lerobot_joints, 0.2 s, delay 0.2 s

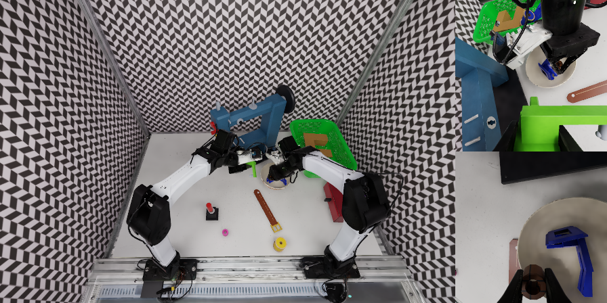R joints 21 101 75 -45 -15 -1, 355 -125 105, 19 35 -92, 43 -87 -24, 25. L joints -33 98 82 -29 22 53, 359 -6 218, 34 -68 -65, -92 -7 -40, 36. Camera -120 72 884, 63 1 -78, -1 -100 -2
{"right_j1.pos": 20.5, "right_j2.pos": 101.3, "right_j3.pos": 75.1, "right_j4.pos": -44.7, "right_j5.pos": -15.3, "right_j6.pos": -1.0, "right_grip.pos": 28, "left_j1.pos": -33.5, "left_j2.pos": 97.5, "left_j3.pos": 81.8, "left_j4.pos": -28.9, "left_j5.pos": 22.2, "left_j6.pos": 52.9, "left_grip.pos": 39}

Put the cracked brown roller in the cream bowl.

{"right_j1.pos": 20.0, "right_j2.pos": 105.8, "right_j3.pos": 77.4, "right_j4.pos": -48.6, "right_j5.pos": -10.3, "right_j6.pos": -4.6, "right_grip.pos": 0, "left_j1.pos": -33.5, "left_j2.pos": 97.5, "left_j3.pos": 81.8, "left_j4.pos": -28.9, "left_j5.pos": 22.2, "left_j6.pos": 52.9, "left_grip.pos": 0}
